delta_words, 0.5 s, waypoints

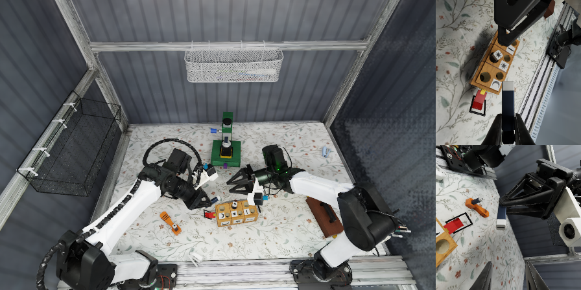R 43 688 369, -96 20 -22, -26 -90 34, 37. L -42 694 311, 66 75 -5, 47 -46 -75, 13. Camera 880, -1 77 63, 100 1 0

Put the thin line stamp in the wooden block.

R right 2 down 9 near 8 tipnear 2 ccw 2 open 1 L down 1 away 1 tipaway 0 close 13
